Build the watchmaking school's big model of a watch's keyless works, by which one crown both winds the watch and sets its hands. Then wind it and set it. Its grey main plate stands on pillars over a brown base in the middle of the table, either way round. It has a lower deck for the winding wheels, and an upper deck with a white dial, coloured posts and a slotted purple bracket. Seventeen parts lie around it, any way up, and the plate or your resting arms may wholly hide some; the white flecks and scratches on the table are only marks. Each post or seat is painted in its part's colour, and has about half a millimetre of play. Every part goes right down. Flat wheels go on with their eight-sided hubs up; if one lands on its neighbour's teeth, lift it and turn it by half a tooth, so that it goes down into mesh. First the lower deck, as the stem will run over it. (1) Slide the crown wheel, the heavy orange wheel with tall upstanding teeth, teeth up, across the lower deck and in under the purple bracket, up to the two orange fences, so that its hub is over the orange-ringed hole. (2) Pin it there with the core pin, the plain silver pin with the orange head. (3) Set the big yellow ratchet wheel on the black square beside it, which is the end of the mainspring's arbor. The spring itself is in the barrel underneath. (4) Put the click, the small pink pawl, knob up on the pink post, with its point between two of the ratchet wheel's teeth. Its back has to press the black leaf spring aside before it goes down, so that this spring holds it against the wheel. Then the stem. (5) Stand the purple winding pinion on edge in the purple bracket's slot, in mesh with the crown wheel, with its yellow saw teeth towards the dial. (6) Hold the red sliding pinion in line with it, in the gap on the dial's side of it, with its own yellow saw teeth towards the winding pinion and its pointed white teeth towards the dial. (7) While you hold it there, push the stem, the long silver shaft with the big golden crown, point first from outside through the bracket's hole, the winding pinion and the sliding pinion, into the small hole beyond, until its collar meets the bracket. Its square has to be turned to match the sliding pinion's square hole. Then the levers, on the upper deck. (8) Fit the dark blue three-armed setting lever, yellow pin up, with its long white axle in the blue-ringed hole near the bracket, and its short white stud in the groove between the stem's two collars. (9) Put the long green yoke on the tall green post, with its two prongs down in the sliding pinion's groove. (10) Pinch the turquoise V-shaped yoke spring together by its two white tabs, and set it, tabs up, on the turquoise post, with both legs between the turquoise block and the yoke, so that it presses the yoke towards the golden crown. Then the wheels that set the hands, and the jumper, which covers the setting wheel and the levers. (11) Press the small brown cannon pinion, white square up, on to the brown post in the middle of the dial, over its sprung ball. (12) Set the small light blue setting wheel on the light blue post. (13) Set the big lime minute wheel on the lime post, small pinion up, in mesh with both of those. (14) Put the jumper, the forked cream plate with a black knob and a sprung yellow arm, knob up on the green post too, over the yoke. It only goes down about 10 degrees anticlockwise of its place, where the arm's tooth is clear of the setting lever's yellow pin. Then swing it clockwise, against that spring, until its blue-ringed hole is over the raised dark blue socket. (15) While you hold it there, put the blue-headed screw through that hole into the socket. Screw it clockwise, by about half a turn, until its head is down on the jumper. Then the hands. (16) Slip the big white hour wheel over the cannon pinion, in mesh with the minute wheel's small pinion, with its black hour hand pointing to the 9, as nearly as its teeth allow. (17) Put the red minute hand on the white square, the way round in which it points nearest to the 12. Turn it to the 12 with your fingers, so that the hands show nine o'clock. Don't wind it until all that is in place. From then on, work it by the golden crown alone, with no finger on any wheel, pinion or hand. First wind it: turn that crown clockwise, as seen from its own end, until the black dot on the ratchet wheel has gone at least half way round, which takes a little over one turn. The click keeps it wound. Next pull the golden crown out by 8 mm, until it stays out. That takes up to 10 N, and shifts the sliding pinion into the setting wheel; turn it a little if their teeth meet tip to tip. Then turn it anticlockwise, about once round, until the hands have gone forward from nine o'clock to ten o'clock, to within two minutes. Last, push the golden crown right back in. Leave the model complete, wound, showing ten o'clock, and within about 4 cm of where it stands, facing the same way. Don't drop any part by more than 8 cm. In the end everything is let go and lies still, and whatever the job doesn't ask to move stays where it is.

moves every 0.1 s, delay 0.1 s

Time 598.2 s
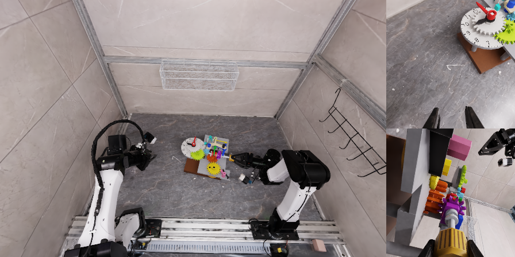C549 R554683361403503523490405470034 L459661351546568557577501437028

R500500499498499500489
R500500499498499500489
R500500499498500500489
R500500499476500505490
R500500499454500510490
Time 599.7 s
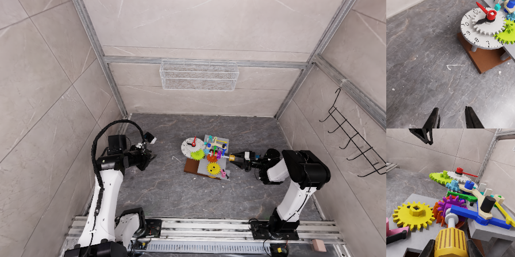C549 R554682361402502520520504598034 L459661351546568557577501437028

R500498501418502517490
R500498501418503517490
R500498501418503517490
R500498501419503517490
R500498501419503516490
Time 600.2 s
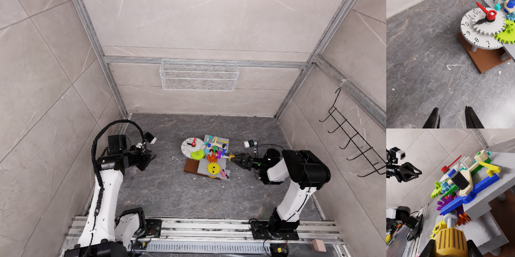C549 R554683361402501520513581558034 L459661351546568557577501437028

R500499501419503516490
R501499501419503516490
R501499501418503516490
R500499501440503512490
R500500501462503508490
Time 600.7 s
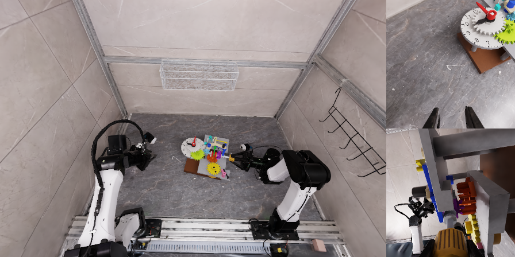C549 R554683361402501521494594467034 L459661351546568557577501437028

R500500501496502501490
R501500501522502496490
R501500501541501492490
R500500501552501490490
R500499501542501492490
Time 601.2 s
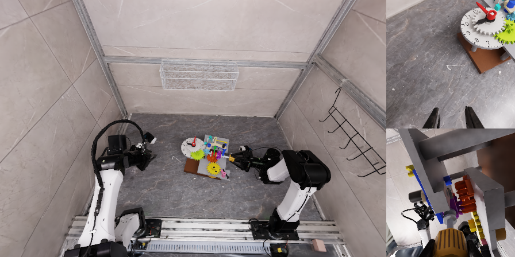C549 R554683362402501521498599484034 L459661351546568557577501437028

R500499501528501495490
R500499500517501497490
R500499500511502498490
R500499500508502499490
R500499500507502499490
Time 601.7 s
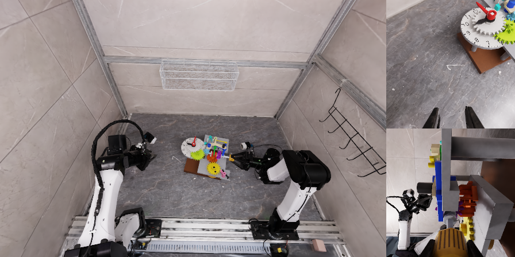C549 R554683362402501521502600504034 L459661351546568557577501437028

R500499500505501499490
R501499501504501499490
hold
hold
hold
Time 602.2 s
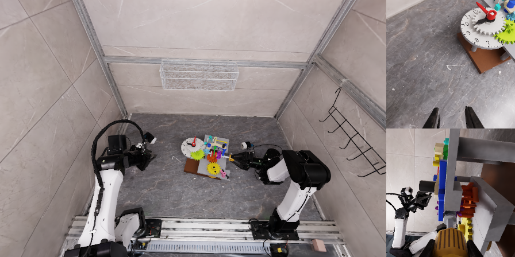C549 R554683362402501522503599510034 L459661351546568557577501437028

hold
R503499499
R506499499
R508499499
R509499498
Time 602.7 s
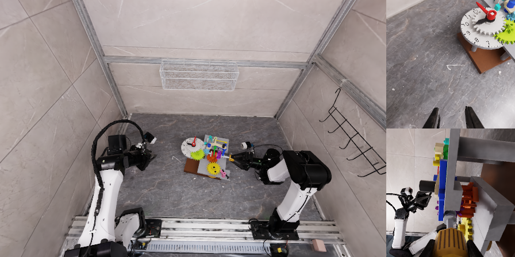C549 R554683361402501522503600509034 L459661351546568557577501437028

R512499497
R513499497
R513500497
R513500497
R513499496
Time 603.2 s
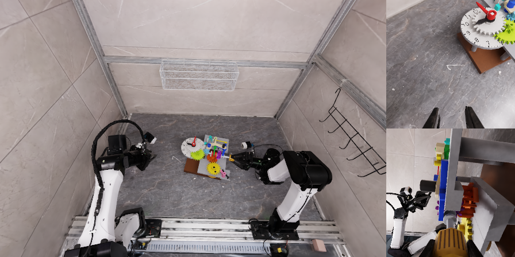C549 R554683361402501522504599511034 L459661351546568557577501437028

R513500496
R513500496
R513500496
R513500496
R513500496
R513500496
R513500496
R513499496
R513500496
R513500496
R513500496
R514500496
R514500496516499498490
R514500496533499494490
R514499496531499494490
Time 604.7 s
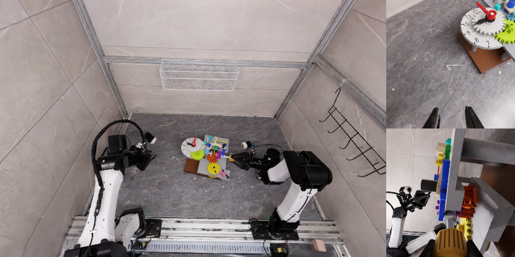C549 R555683361403501522506598520034 L459661351546568557577501437028

R511499497522499496490
R507499498512499498490
R506499498506499499490
R506499498504499500490
R506499498
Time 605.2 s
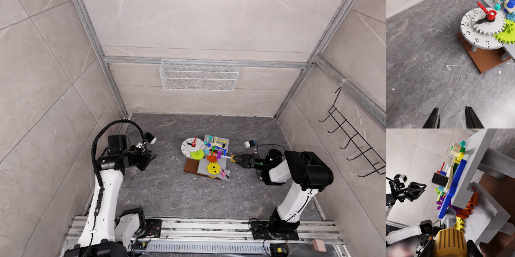C549 R556683361403501523510592537034 L459661351546568557577501437028

R506499498
R506499498
R506499498
R506499498
R506499498
R506499498
R506499498
R506499498522498496490
R506499498543498491490
R505499498561498488490
R506499498569497486490
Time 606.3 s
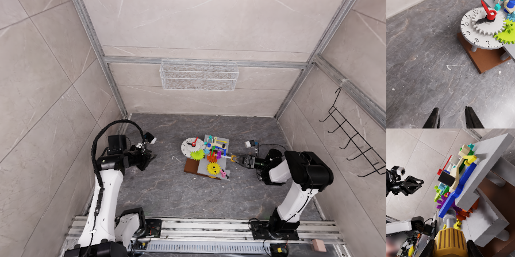C549 R556682361403501523515577562034 L459661351546568557577501437028

R506499497573497485490
R505499497576497484490
R505499497577497484490
R505499497577497484490
R505499497577497484490
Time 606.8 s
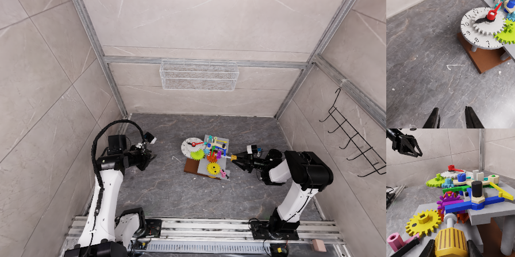C549 R556682361403502523522488597034 L459661351546568557577501437028

R505499497577496484490
R505499496578496484490
R505499496578496484490
R505499496578496484490
R505499496578496484490
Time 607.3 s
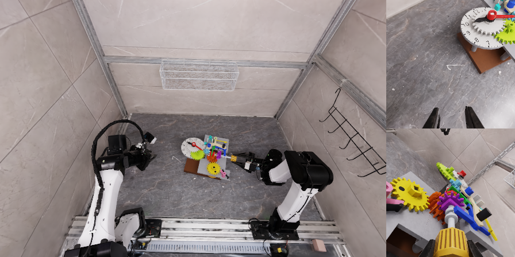C549 R557683361403503524511418556034 L459661351546568557577501437028

R505499496578495483490
R505499496578495483490
R505499496556496488490
R505500496533496493490
R505500496515496497490
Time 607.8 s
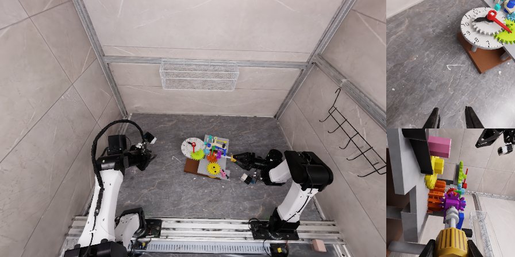C549 R557683361403503525491403478034 L459661351546568557577501437028

R505500496507497499490
R505500496502497500490
R505500496500497501490
R505500496499497501490
R505500496499497501490
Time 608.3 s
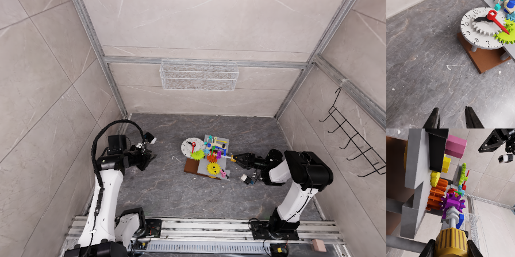C549 R557683361403503525490404473034 L459661351546568557577501437028

R505500496499497501490
R505500496499497501490
R505500496499497501490
R505500496499497501490
R505500496499497501490
R505500496499497501514
R505500496499497501514
R504500496499497501510
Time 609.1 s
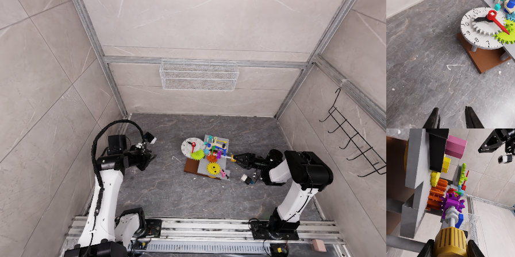C549 R558682361403503525490405471046 L459661351546568557577501437028

R498502497497497501500
R496504498495498500500
R497503500496499500500
R494502502497500500500
R492499503
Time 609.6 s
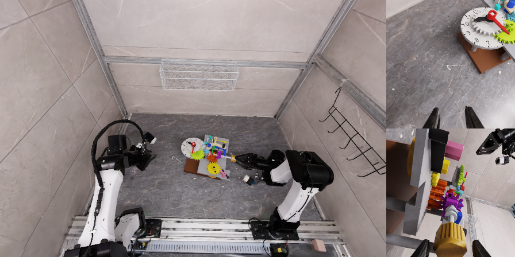C549 R558683359402503521492404474047 L459661351546568557577501437028

R493499504
R496499506478502504500
R499499507456504508500
R500499507439504512500
R500499507429504514500
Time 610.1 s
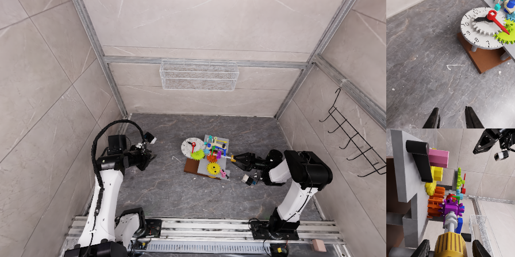C549 R556683359402503520498400504047 L459661351546568557577501437028

R501499507425504515500
R501499506422504515500
R500499506421504515500
R500500506420504515500
R500499506419504516500
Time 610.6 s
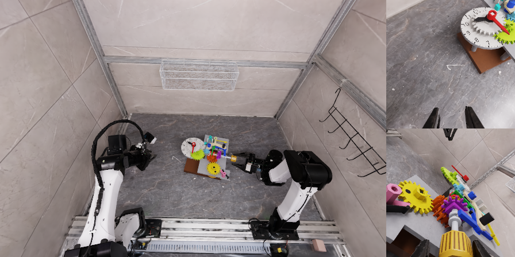C549 R556683359402502519516452586047 L459661351546568557577501437028

R501498506420504516500
R501497506420504516500
R500498506421503516500
R500498506421503516500
R501498506421503515500
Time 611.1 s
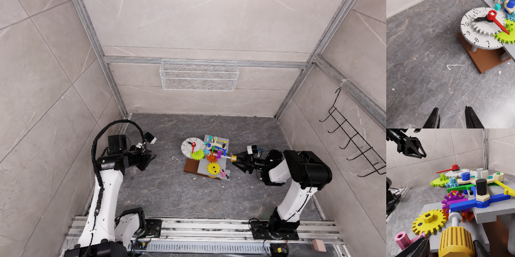C549 R557682359402501519518539590047 L459661351546568557577501437028

R501498505421503515500
R500498505421503515500
R500496506422504515500
R500495506423504515500
R501494506424504515500
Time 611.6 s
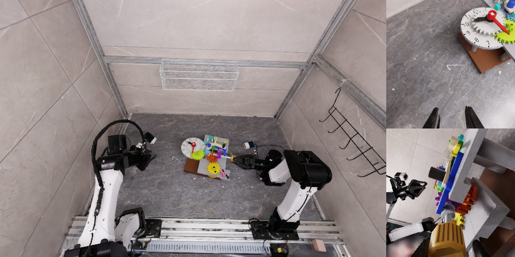C549 R557684360402501520504599515047 L459661351546568557577501437028

R501493506424504515500
R500493506447503511500
R500493506469503507500
R501493506487503503500
R501494506496502501500
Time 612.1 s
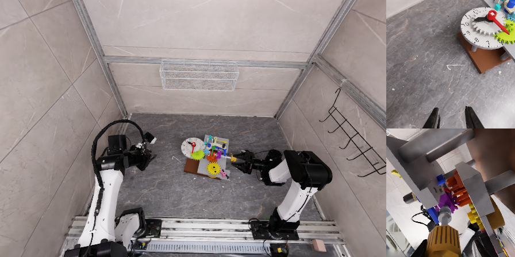C549 R557684360402501521490586451047 L459661351546568557577501437028

R500494506501502500475
R501494506503502500475
R500498503501502500487
R500500502501502500490
R500500501502501499490
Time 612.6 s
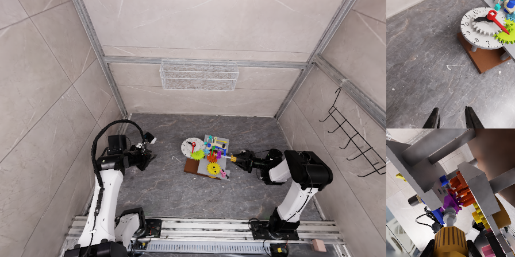C549 R557683361402501522490586450033 L459661351546568557577501437028

R500500501502501499490
R500500501522501495490
R500500501541500492490
R500500501557500488490
R501499500566500487490
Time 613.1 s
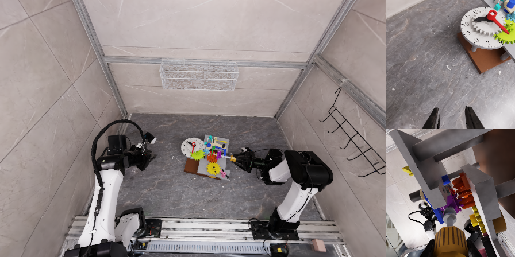C549 R557683361402501522497598483033 L459661351546568557577501437028

R501499500571499486490
R501499500574499485490
R501498501576499485490
R501498501577499484490
R500498501577499484490
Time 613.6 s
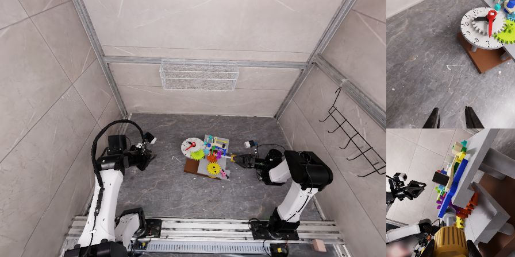C549 R557683361402501522513583554033 L459661351546568557577501437028

R500498501577499484490
R500498501577498485490
R500497501576498485490
R500497500577498484490
R500497500577498484490
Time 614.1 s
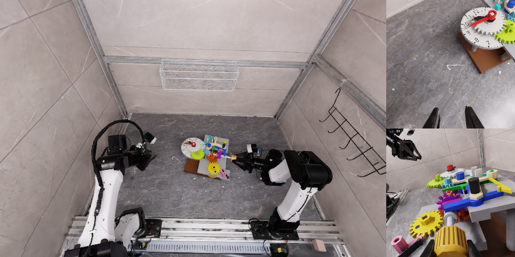C549 R557683361403502522522498597033 L459661351546568557577501437028

R500497499577498484490
R500497499575497484490
R500497499575497484490
R500497498575497484490
R500497498554497489490
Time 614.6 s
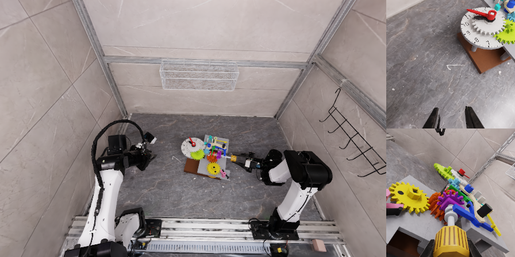C549 R557683361403503524514425565033 L459661351546568557577501437028

R500497497533497493490
R499498497517497497490
R499498497510497498490
R499498497506497499490
R500498497504497500490
